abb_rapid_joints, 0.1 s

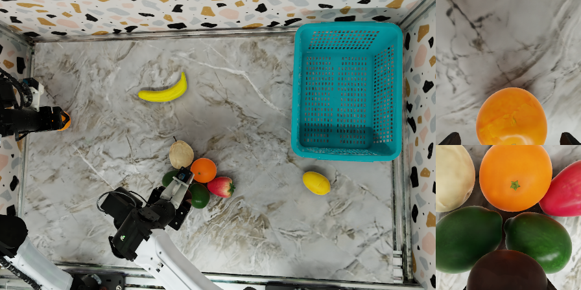R joints 56 126 108 -72 17 87, 276 24 85, 24 -16 -96, -50 -86 2, 46. L joints 14 138 122 -65 0 7, 492 429 52, 16 3 -99, 13 -99 -1, 80. Camera 361 -167 854, 7 12 -99, 1 -99 -12
T_ROB_R: MoveAbsJ [56.3,125.6,108.2,-72.3,16.7,86.6], vmax, fine, tool0;
T_ROB_R: g_MoveTo 46.2;
T_ROB_L: MoveAbsJ [14.1,137.8,122.3,-65.0,0.4,6.8], vmax, fine, tool0;
T_ROB_L: g_MoveTo 79.7;

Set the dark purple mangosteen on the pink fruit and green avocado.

T_ROB_R: MoveAbsJ [55.9,124.3,105.2,-69.3,16.5,86.2], vmax, fine, tool0;
T_ROB_R: g_MoveTo 35.3;
T_ROB_L: MoveAbsJ [14.1,139.7,120.4,-62.5,0.6,7.2], vmax, fine, tool0;
T_ROB_L: g_MoveTo 80.7;
